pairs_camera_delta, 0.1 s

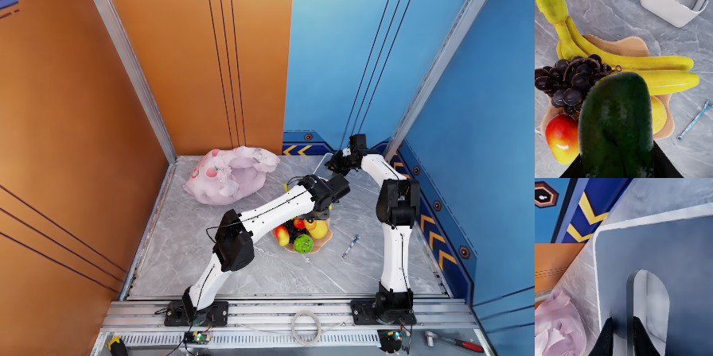R 287 -57 1056, -46 8 89, 62 74 25, 18. L 150 126 807, 4 32 95, 100 0 -4, 48. Camera 876, 0 -65 -76

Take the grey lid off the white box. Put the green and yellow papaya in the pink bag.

R: grip=-5 | L: position x=+0 y=-2 z=-2 rotation rx=+0.2 ry=+0.4 rz=-0.3 grip=-6
